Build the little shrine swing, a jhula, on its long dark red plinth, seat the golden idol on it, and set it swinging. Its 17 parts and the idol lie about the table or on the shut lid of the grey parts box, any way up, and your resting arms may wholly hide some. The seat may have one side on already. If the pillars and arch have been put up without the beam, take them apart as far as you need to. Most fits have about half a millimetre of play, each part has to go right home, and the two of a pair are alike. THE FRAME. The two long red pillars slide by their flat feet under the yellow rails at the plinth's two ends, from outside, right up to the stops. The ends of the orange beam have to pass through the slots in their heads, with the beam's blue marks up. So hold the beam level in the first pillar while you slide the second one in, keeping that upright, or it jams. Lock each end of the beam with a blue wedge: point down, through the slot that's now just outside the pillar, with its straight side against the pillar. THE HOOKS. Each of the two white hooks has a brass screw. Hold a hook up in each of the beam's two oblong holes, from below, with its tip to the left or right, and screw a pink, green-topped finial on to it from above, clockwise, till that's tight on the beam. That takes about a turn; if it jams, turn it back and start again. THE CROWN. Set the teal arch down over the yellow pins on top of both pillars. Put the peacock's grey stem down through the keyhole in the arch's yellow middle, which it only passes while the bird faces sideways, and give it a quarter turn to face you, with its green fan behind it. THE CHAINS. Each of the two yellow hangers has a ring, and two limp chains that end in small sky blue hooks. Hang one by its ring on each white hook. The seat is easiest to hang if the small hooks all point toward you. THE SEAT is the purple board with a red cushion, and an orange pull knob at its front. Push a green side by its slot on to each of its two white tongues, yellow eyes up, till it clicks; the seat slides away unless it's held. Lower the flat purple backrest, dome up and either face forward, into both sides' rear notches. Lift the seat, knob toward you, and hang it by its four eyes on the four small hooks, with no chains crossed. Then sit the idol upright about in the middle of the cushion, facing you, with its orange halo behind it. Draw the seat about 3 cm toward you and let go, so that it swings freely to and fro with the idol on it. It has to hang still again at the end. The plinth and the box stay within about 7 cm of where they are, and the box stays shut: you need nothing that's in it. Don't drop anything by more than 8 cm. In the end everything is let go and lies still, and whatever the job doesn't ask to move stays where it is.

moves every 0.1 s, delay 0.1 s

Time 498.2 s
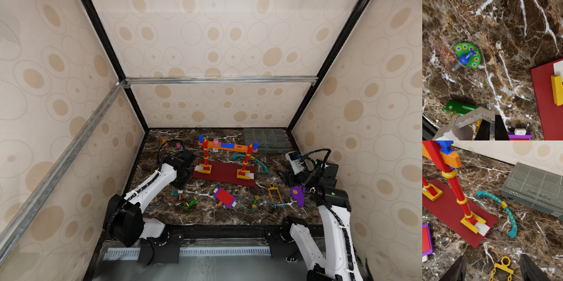C551 R583661339465557574590500543053 L471694333496599516550488586003

L562501495504497494497
L566510516505497492497
L561524539505497493497
L558532549505499493497
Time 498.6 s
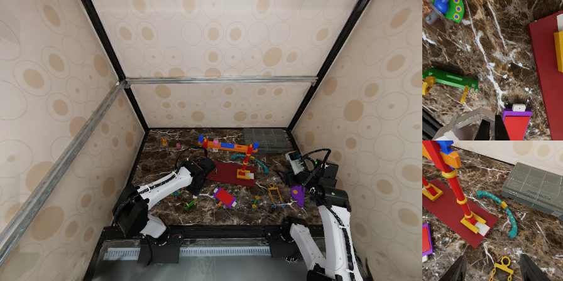C551 R583661339465557574590500543053 L488702336498599516550487585004

L547532543504500495497
L539529535504501495497
L523522518502501497497
L510518505501501499497
